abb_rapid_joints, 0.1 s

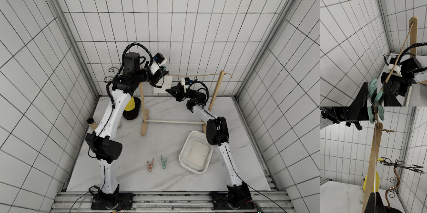R joints 17 158 136 80 -68 48, 512 19 301, -9 94 32, 99 5 13, 1. L joints -18 115 136 -36 37 29, 485 42 454, 55 -82 -20, -82 -47 -33, 21. Camera -117 67 896, 64 0 -76, 0 -100 0
T_ROB_R: MoveAbsJ [16.7,157.6,135.5,80.4,-67.8,48.3], vmax, fine, tool0;
T_ROB_R: g_MoveTo 1.0;
T_ROB_L: MoveAbsJ [-18.5,115.4,136.4,-35.6,37.0,28.8], vmax, fine, tool0;
T_ROB_L: g_MoveTo 21.0;

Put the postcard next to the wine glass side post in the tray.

T_ROB_R: MoveAbsJ [16.6,159.9,136.6,81.7,-67.9,48.7], vmax, fine, tool0;
T_ROB_R: g_MoveTo 0.0;
T_ROB_L: MoveAbsJ [-18.8,113.3,139.6,-36.3,36.2,26.1], vmax, fine, tool0;
T_ROB_L: g_MoveTo 15.1;
